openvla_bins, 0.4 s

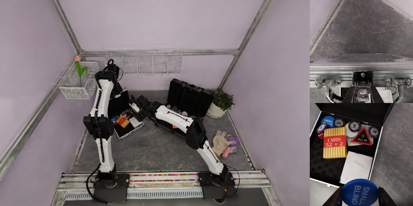R -116 84 887, -45 21 87, 63 -61 48, 47. L -275 -57 850, -24 30 92, 83 -44 36, 23. Camera 879, 0 -63 -78

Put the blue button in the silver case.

128 128 128 128 128 129 103 128 128 128 128 128 128 20
